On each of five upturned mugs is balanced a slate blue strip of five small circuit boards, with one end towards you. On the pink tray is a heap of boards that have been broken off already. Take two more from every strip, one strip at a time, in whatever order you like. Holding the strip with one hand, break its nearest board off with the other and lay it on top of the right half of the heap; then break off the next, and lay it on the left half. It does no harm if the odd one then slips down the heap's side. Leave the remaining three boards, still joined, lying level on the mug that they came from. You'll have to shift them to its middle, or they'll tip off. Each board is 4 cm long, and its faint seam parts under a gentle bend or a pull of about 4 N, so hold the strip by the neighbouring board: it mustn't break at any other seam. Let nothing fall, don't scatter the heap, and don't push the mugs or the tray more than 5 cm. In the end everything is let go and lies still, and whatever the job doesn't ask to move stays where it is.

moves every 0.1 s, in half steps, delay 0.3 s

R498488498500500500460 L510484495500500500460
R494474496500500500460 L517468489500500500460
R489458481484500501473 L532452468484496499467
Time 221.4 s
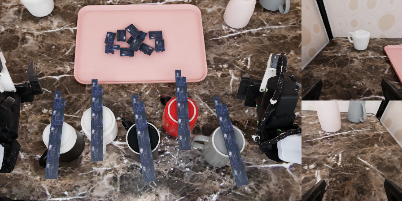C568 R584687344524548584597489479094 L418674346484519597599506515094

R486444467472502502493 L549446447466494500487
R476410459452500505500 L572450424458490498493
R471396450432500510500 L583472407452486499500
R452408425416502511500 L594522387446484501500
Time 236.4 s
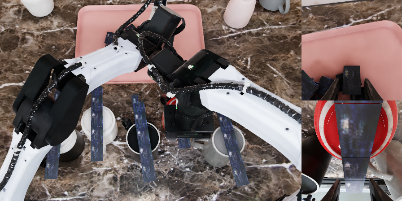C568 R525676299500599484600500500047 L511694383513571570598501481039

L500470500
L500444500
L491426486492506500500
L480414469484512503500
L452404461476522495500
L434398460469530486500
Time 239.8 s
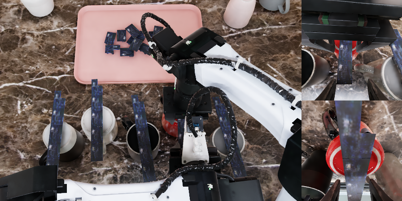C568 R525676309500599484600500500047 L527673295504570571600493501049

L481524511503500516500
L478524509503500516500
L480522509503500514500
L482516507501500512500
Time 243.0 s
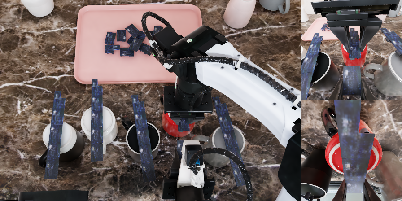C568 R525675309500598482600500499026 L522671290498543590600505500026

R500508498500498500523 L403438586464512494490
R500482496500498500520 L418478617472510496490
R500452496 L437506630476512497490
R509414487498492498500 L462526640480514497490
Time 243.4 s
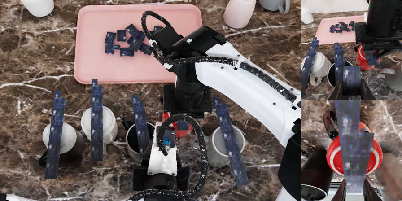C568 R525676310500599484600500499037 L506657295500554584600504497026

R521384477494486494500 L480532647484516495490
R555410447496480496500 L497528654487520491490
R588446421500474498500 L505526660491524490490
R616484395496476496500 L521532665495530490490
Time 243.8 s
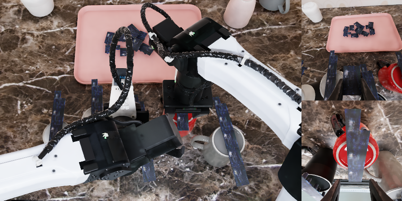C568 R524668311499599485600501501047 L488659318492564576600508503026

R618498395498478498500 L536530672499536486490
R597506414498484498500 L550524675507540480490
R578512427498486498500 L552520679511542477490
R551510451500490498500 L544528668515538477490
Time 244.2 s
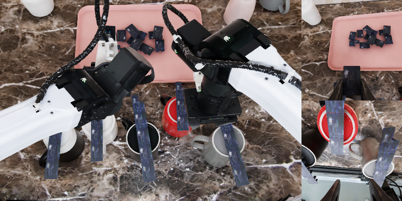C568 R537660300501599485600501510047 L479668342491571570599511502026

R538510464500494498500 L535536656515534479490
R521506479 L529540621515528481490
R513504487 L529542591515522483490
R506502492 L533528558515518483490
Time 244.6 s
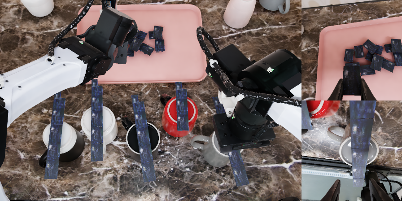C568 R549661289502599485599500515047 L478679368501573568599507491026

R506502492 L537516544515514485490
R506502492 L536508532513512485490
R504502492 L531510524511510487490
R504502492 L527504521509510487490
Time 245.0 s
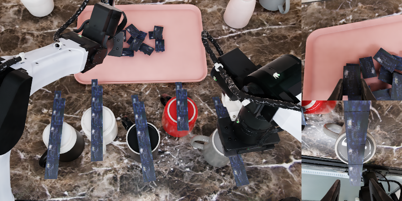C568 R551661288503599485599500515047 L476691378505574567599505486026

R502500494 L527498519509508489490
R502500496 L525494515507508490490
L525494513507508490490
L521494513507508490490
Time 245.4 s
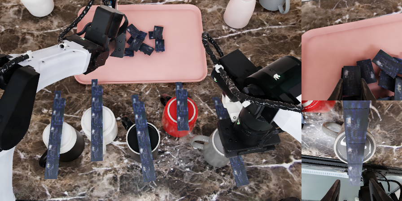C568 R551662287503599485599500516047 L478694380507573568599504485026

L523494513507508490490
L521494511506506492490
L515496509506504494490
L508494506504502496490
